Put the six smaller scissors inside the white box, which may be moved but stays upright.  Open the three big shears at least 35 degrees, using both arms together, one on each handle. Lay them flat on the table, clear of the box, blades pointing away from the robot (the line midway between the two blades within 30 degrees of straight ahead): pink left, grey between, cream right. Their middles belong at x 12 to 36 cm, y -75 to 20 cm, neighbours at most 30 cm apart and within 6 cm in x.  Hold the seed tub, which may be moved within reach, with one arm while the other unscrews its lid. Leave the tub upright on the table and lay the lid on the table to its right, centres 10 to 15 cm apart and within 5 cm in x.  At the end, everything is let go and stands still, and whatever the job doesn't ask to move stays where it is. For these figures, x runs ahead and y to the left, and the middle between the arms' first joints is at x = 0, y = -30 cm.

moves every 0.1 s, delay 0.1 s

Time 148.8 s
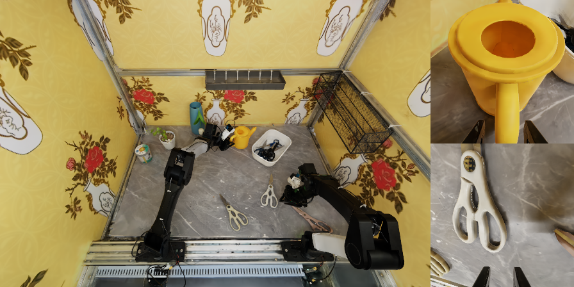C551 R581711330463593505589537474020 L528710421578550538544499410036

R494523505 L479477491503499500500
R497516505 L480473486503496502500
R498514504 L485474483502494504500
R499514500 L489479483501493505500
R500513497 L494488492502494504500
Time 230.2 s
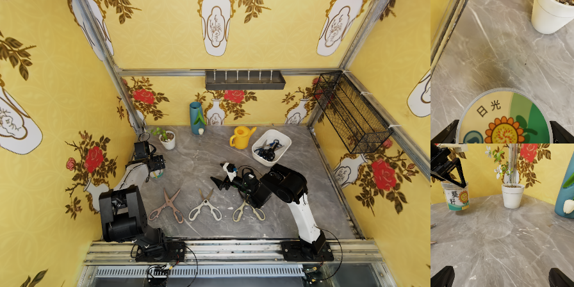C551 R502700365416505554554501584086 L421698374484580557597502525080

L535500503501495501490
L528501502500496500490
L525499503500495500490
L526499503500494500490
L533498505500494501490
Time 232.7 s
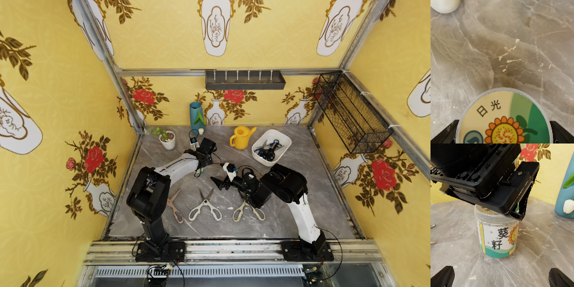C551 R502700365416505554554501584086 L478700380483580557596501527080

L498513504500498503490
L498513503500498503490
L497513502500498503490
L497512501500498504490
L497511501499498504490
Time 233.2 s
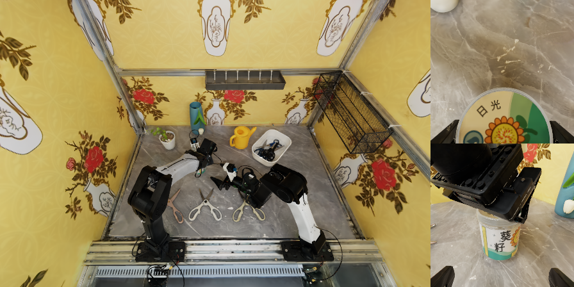C551 R502700365416505554554501584086 L478701381483580558596501528080

L497510502499498504490
L497510502499498503490
L497509502499498503490
L497507501500498503490
L498503501
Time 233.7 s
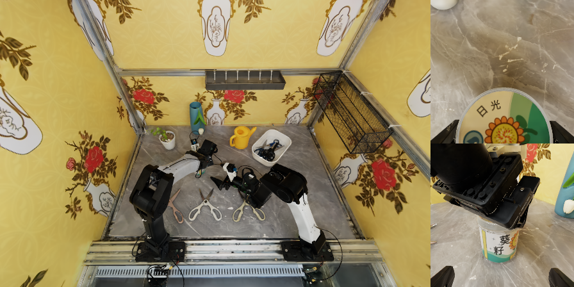C551 R502700365416505554554501584086 L477704381481580557596503528080

hold
hold
hold
hold
hold
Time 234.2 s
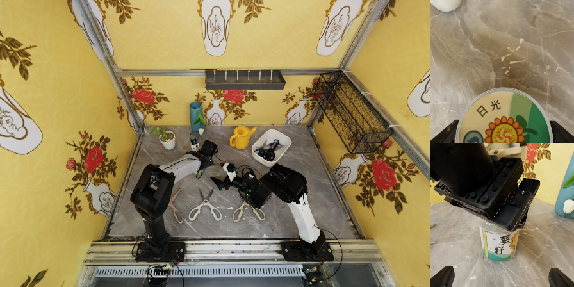C551 R502700365416505554554501584086 L477704381479579558595504530080

L500501500499501500514
L500501500499501500508
L500500500499501500508
hold
hold
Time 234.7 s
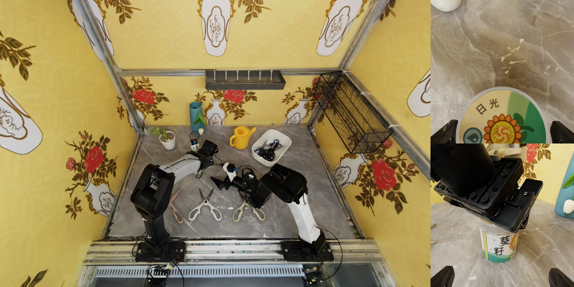C551 R502700365416505554554501584086 L477704381479579558595504530086

hold
L501501499493500497500
L501501499487501495500
L502500498481501493500
L500501496477500491500
L499503491473500491500
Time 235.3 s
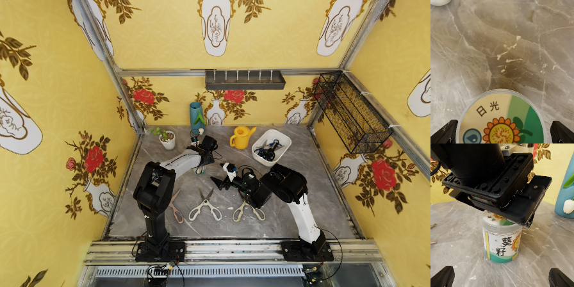C551 R502700365416505554554501584086 L478703383483585550596502529086

L499506486470501490500
L499507482469501490500
L499506480468502490500
L500505479468502490500
L500504478468502490500
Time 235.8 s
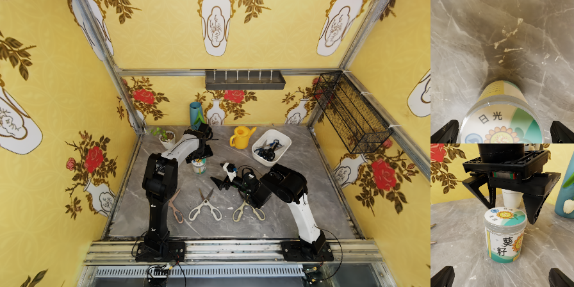C551 R502700365416505554554501584086 L478703385493597524595500530086

L500503477475502493500
L500502476482502496500
L500500477488501498500
L500498483492501498500
L501498489495500498500
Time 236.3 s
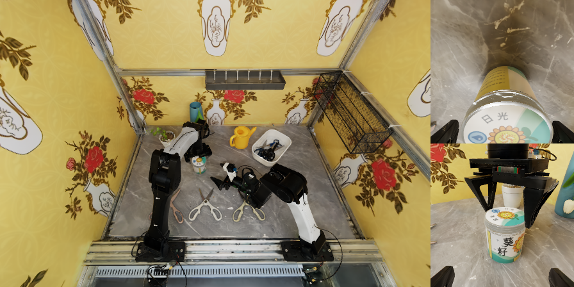C551 R502700365416505554554501584086 L478704382499600504596500529086

L501498491496500498500
L500498493497500499460
L499498496498500499460
L499498498499500500460
L499498499500500500460
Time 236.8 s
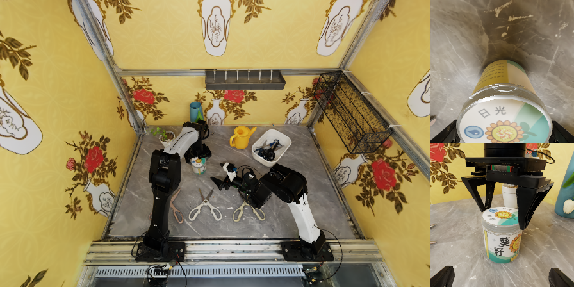C551 R502700365416505554554501584086 L479704380500600500596500529080

L499498500500500500460
L499498501
L499498501
L499495502
L500491502
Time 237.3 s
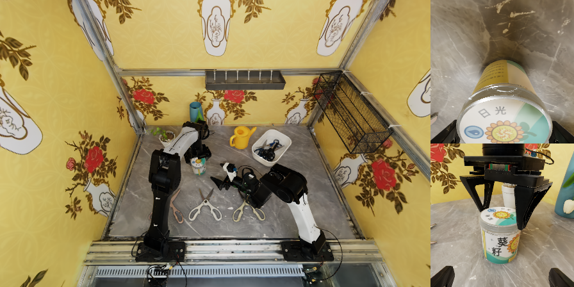C551 R502700365416505554554501584086 L479704379500600499596500528080

L500492502
L500495501
hold
hold
hold
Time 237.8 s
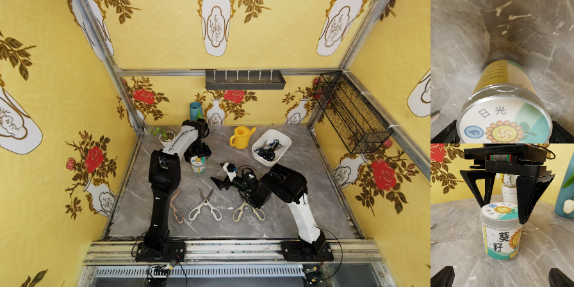C551 R502700365416505554554501584086 L479702380501600500596499529080

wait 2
R488507508 L500502501
R477514515 L500505501500502500490
R475516517 L500505501
R472529517497500498500 L500506500
R470537516495500496500 L500508500
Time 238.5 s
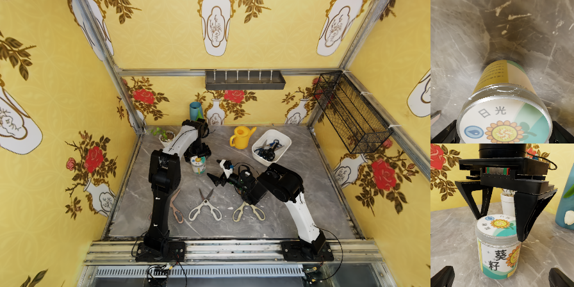C551 R496698369415500553553500585086 L479702380501600500596499527080

R468537520496501496500 L500509500
R478532514496501496500 L500508499
R482529512496502496500 L500507499
R484527511496502496500 L500507499
R481526513496501497500 L500507499
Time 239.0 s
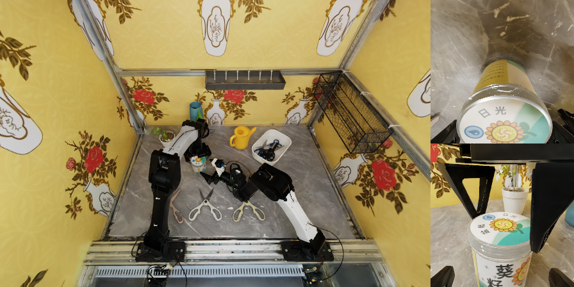C551 R487704375415501553553500585086 L479702380501600500596499527080

R485526509496501496500 L499507499
R488527507496501496500 L499506499
R489526506496501496500 L500504499
R489525506496501497500
R490524505496501496500
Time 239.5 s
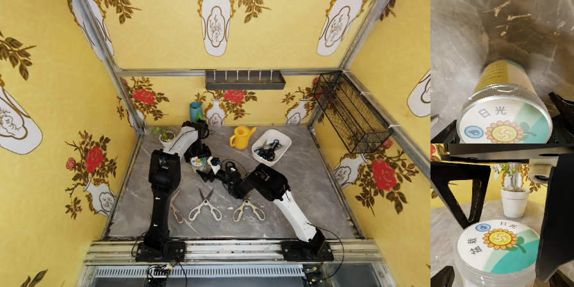C551 R482705379415501553553500585086 L479703380501600500596499527080

R491524504496501496500
R491524505496501497500
R493523504497501497500
R494524503497501497500
R495524503496501496500
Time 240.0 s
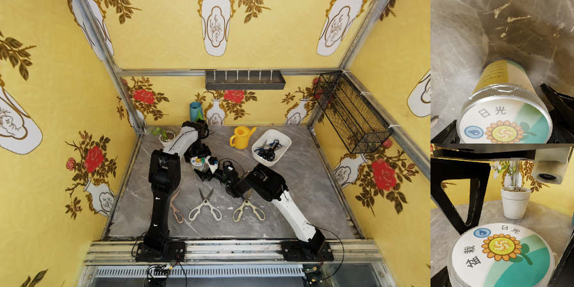C551 R479706380415501553553500585086 L479704380501600500596499527080

R495522502496501497500
R496522502496501497500 L500500498
R497522502496501497500 L501500497
R498523502496501497500 L501500497
R498523502496501496500 L500500498
R498522503496501497500 L499500498
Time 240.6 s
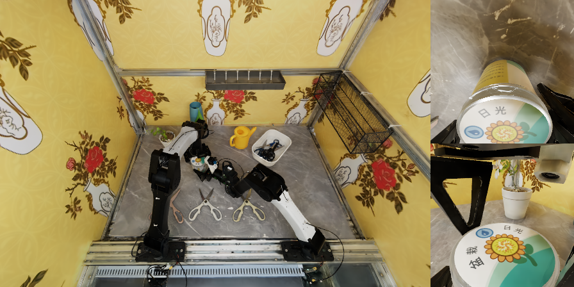C551 R478706380415501553553500585086 L478704380501600501596499527080

R500521502496501497500 L499500498
R501517502496501497500 L500500498
R502510502497501498500 L501500498
hold
R500494501
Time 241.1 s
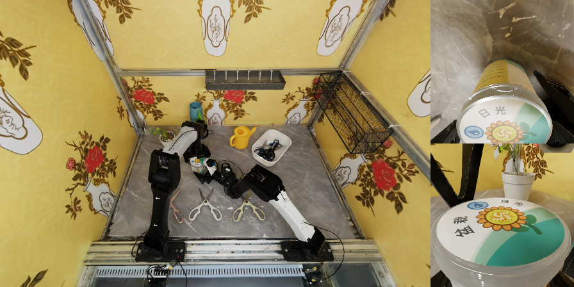C551 R478713380416507553553501585086 L477704380500600499596500528080

R500494500
R500494500
R500494500
R500494500
R500494500
R500494500
R500495500
R500495500
R500495500501500501460
R499495500501500501460
R500495500502500501460
R500495500501500501460
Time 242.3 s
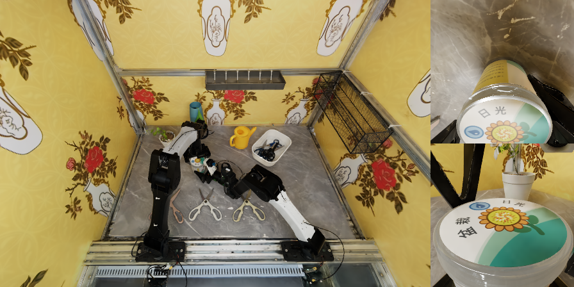C551 R478713380415507553553502585071 L478704380500600500596500527080

R500495500501500501460
R500495500
R500496500
R500496500 L500499500500487500490
R500496500 L500499500500474500490
R500496500 L500499500500462500490
R500496501 L500499500500455500490
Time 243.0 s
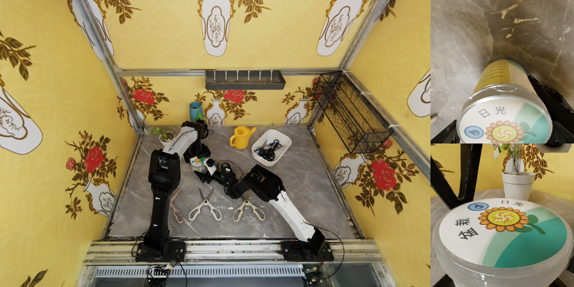C551 R478713380415507553553502585071 L478704380500600500594500535080

R500496501 L500499500500451500490
R500496501 L500499500500449500490
R499496501 L499499500500449500490
R500496501 L499499500500449500490
R500496501 L499499500500450500490
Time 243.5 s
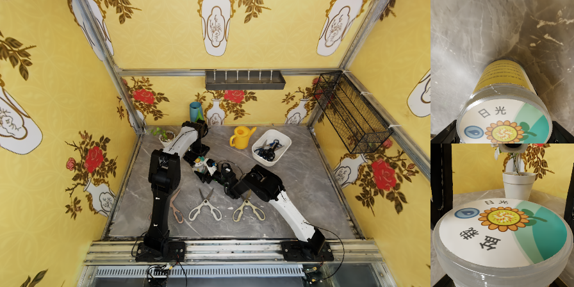C551 R478713380415507553553502585071 L479704380499600500562500578080

R500496501 L499499500500450500490
R499496500 L499499499500450500490
R499496500 L499499499500450500490
R499497501 L499499499500463500490
R500497501 L499499498499476500490
